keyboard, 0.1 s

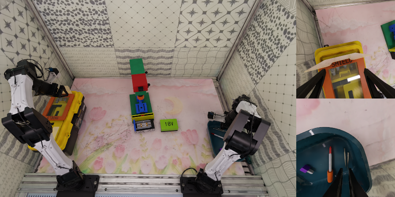R 438 827 413, -4 100 7, 38 -5 92, 15. L -497 658 535, 19 91 37, 97 -11 -23, 89. Camera 883, 0 80 60, 100 0 0

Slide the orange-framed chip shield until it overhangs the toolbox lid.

R> a1 r10 s1 L> a3 w5
